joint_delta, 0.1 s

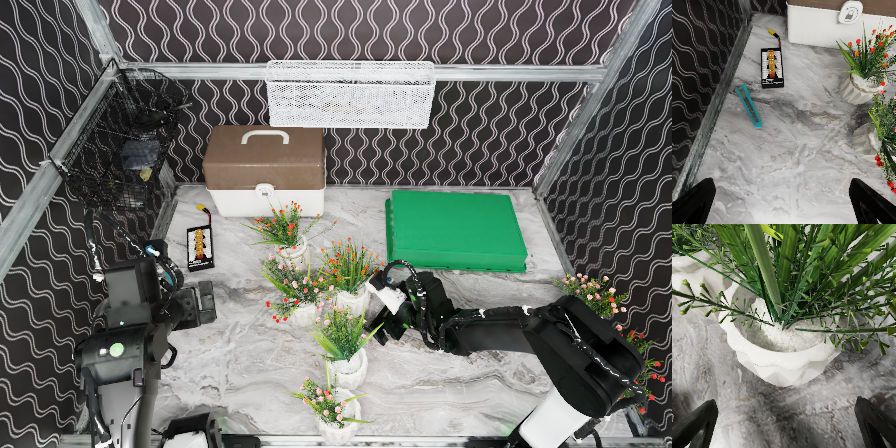R joints 36 96 36 21 -14 -10, 304 -35 49, 46 63 -62, 80 -60 -2, 99. L joints 11 44 59 -61 1 0, 215 343 260, 69 13 -71, 18 -98 0, 99. Camera -129 61 894, 63 0 -77, 1 -100 1

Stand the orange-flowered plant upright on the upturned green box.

R522599589539521516501 L500500500500500500501
